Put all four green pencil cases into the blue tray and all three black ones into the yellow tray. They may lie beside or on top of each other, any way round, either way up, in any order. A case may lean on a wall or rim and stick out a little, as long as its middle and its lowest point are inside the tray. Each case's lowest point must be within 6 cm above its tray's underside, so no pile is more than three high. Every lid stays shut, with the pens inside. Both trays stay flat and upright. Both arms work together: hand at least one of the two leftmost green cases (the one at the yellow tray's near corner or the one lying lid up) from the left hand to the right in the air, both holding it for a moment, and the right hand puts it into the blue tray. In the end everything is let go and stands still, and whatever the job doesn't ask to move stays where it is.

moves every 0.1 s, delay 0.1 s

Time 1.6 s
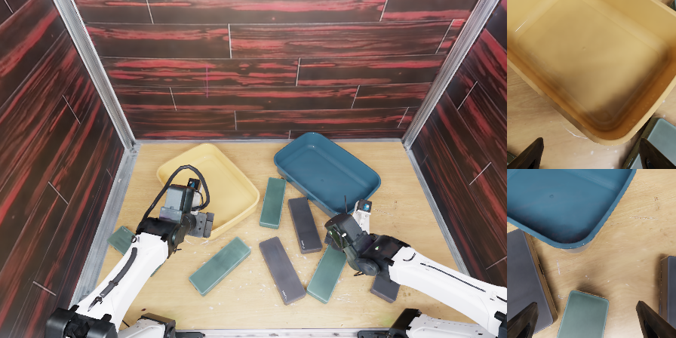C550 R567691349518569570595505470091 L453687357507578562598506482085

R489514467487517502500 L532501477482520507500
R488515467487516502500 L531502478483520508500
R486515466487515502500 L531503478483520508500
R489513470488513502500 L529506477484519509500
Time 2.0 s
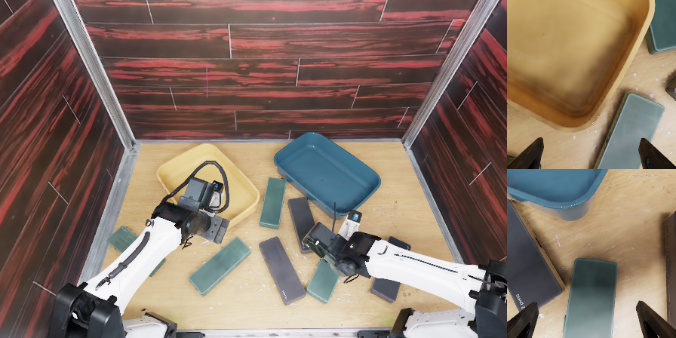C550 R558697339523579557590504458091 L466688351513589543591506459085

R493510475490511502500 L526506478485518510500
R500505482493509500500 L518504483489513508500
R503501488495506499500 L513504486491511507500
R505499492497503498500 L510505488492510506500
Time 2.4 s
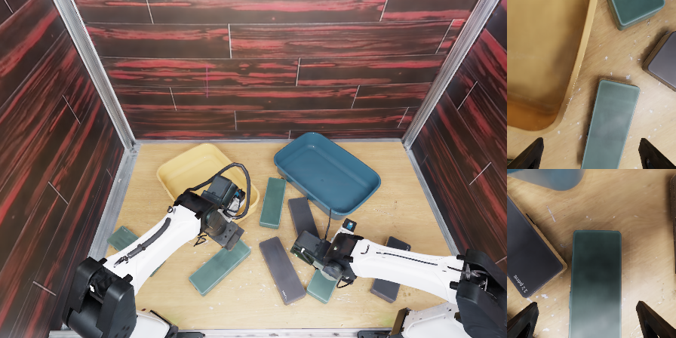C550 R554701333524584548586504449091 L475690347512595528582506444085

R506498494498502497500 L511505490493510506500
R506497495498501496500 L511504492494509505500
R506497495498501496500 L508502493495507505500
R505497497498500496500 L507501494496506504500
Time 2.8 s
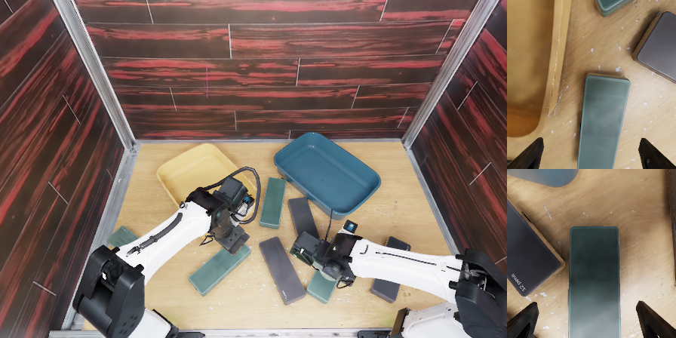C550 R554701332525585546585504447091 L478693344509598520577506436085

R504499498499500497500 L506501495496506504500
R503500499 L506502495496506504500
R502500499 L505503496496506504500
L504501496497505503500
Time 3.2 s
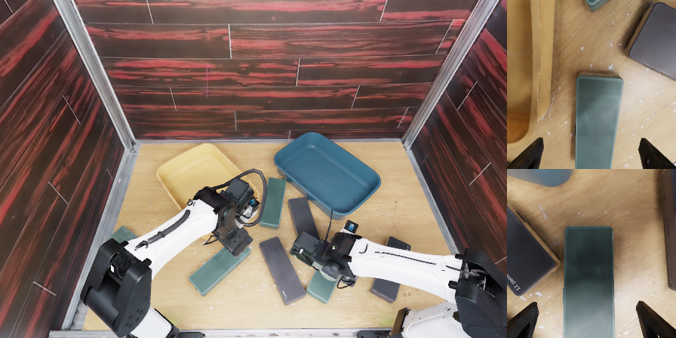C550 R555701332527585545585501447091 L480694343507598517574506433085

L502499497498504502500
L501496498499503501500
L501496499
L501496499
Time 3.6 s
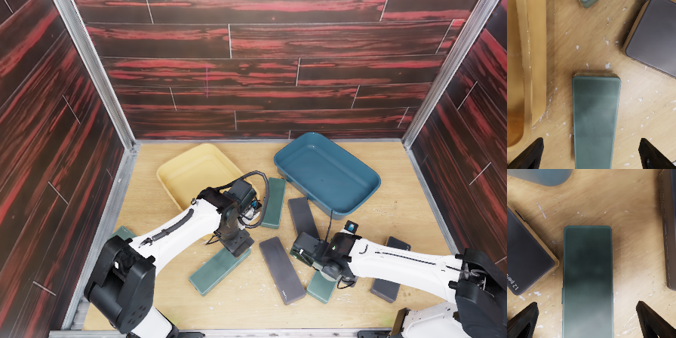C550 R555701331527585545585501447091 L481696342506599515572506431085

L501496499
L501497499
L500499498
L499500498
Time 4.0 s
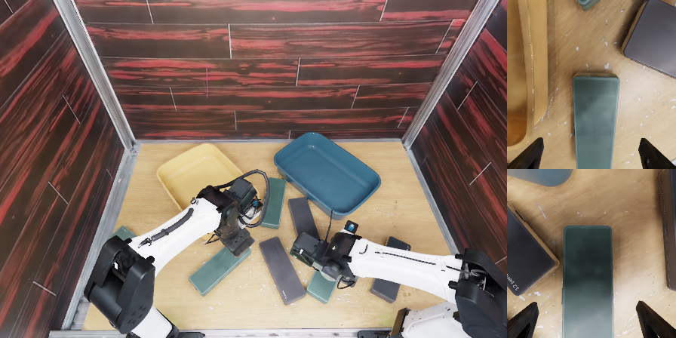C550 R555701331527585545585501447091 L481694343506599515571506430085

hold
hold
hold
hold
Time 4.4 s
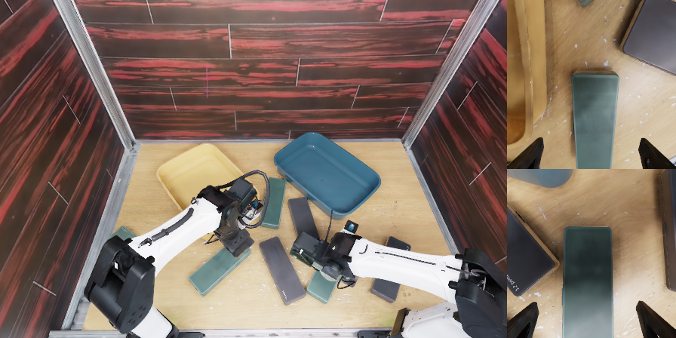C550 R555701332528585545585501447091 L481695342505599514570506429085

R499508500 L501509501
R499515500 L502519500
R500524499 L502531500
R499528499499499500500 L502539499
R498520500 L502530501
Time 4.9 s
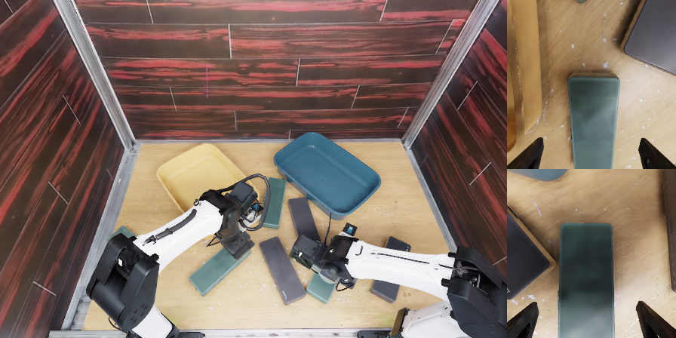C550 R556705331528585545585499447091 L481700341505599513570506429085

R496516501 L503525503
R495514501 L504522504503499498500
R497516500 L502524502
R498514499 L501521501
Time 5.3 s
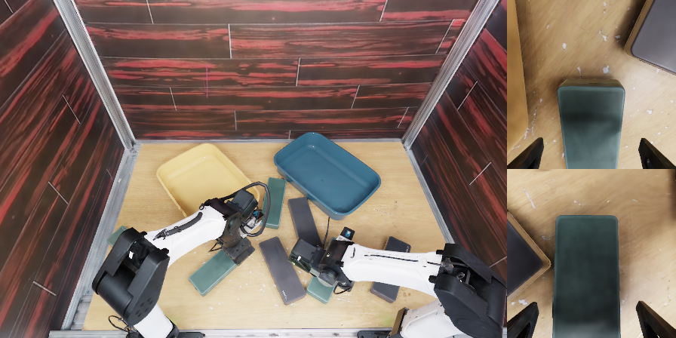C550 R555710331528585545585500447091 L482707342505599513570506429085

R499511500 L501518502
R498509500 L501514502
R499509499 L500515501
R500510499 L499515499
